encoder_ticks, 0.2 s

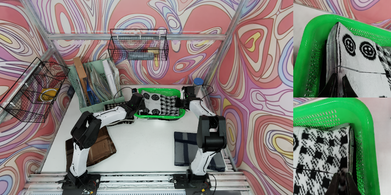R joints -2 105 74 -23 -12 11, 465 -278 100, 56 20 -80, -6 -96 -27, 9. L joints -39 121 86 -5 -16 -37, 475 -17 102, 74 -25 -62, -4 -94 33, 9. Camera -116 -60 888, 63 0 -78, 0 -100 -1
2030,3247,2886,1782,1908,2171,9,1607,3429,3031,1995,1871,1624,9

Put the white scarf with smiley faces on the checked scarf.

2030,3247,2888,1780,1910,2171,28,1607,3428,3032,1993,1869,1624,28
